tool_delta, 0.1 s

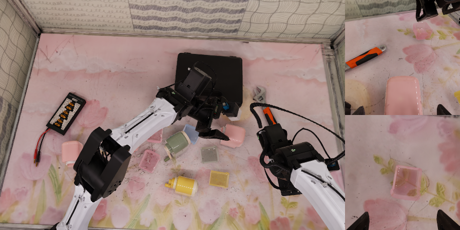R 353 809 124, 51 86 4, 7 0 -100, 77. L 171 798 266, 83 50 -26, -30 0 -95, 77. Camera 911, 0 94 35, 100 0 0

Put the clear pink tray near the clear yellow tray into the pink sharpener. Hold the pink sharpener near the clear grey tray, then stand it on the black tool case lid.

R504504517495509508499 L500500500500500500499
